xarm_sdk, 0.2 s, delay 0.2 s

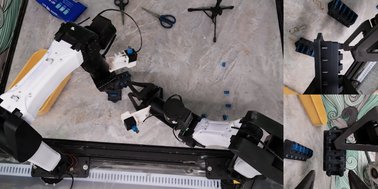R 241 51 136, 59 80 -14, 31 -6 95, 53. L 255 114 153, -13 -23 -97, -85 -47 22, 34. Camera -2 -5 845, 31 3 -95, 1 -100 -3
right.set_servo_cartesian([241.1, 51.2, 135.7, 98.5, -16.1, 141.2])
right.set_gripper_position(508)
left.set_servo_cartesian([255.1, 114.5, 153.4, 166.9, -7.5, -59.1])
left.set_gripper_position(326)

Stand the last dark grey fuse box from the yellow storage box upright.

right.set_servo_cartesian([251.9, 63.4, 139.3, 96.9, -16.4, 142.1])
right.set_gripper_position(514)
left.set_gripper_position(211)
